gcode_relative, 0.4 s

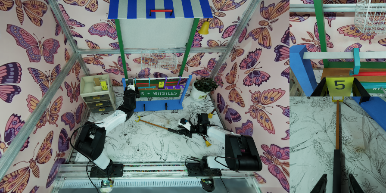R 251 -186 69, 28 76 -59, 94 -34 1, 30. L 478 149 292, 100 3 -8, 3 -100 1, 35. Camera -115 62 903, 63 0 -78, -1 -100 -1

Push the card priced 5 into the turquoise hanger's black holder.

T2 G91 G1 X0.7 Y-0.5 Z-0.3 A-0.1 B0.1 C-0.2 S32.9
